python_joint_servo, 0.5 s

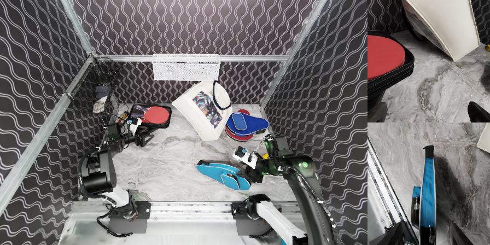R joints 8 47 66 -86 -27 -48, 130 -210 236, 26 50 -82, 88 -48 -2, 54. L joints 15 92 45 5 67 24, 373 244 152, 51 -82 -27, -78 -57 26, 92. Camera -123 38 883, 62 0 -79, 0 -100 0
right.servo_j([0.137, 0.827, 1.148, -1.503, -0.479, -0.831])
right.gripper.move(0.054)
left.servo_j([0.255, 1.606, 0.792, 0.082, 1.172, 0.411])
left.gripper.move(0.092)

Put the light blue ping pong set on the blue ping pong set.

right.servo_j([0.223, 0.773, 0.941, -1.312, -0.445, -0.743])
